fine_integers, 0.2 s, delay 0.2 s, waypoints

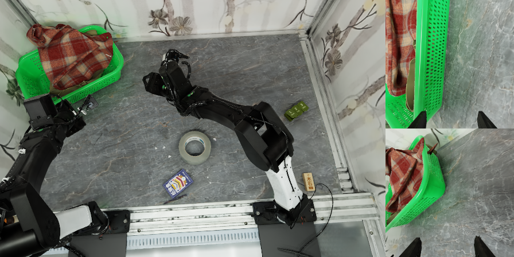R 462 115 123, 61 61 -50, 12 -70 -70, 56. L 365 388 109, 68 7 -73, -63 -45 -63, 56. Camera -13 -8 865, 36 -1 -93, -6 -100 -1
46153,11539,12284,-22045,1809,-8248,5606,36462,38830,10909,-22126,13133,-8146,5571

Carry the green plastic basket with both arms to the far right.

46555,14281,12226,-21857,1797,-7320,5606,38312,40446,12278,-20596,13837,-9344,5574
